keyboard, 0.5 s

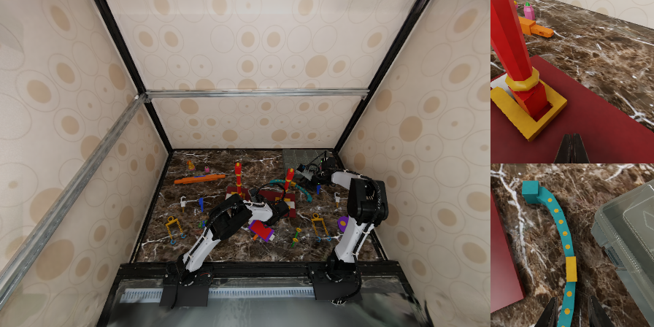R 317 834 566, -53 76 37, 52 -6 85, 25. L 38 856 471, -44 42 79, 86 -8 51, 0. Camera 897, 0 76 65, 100 0 0

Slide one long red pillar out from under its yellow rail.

L> a14 f9 w3 k1
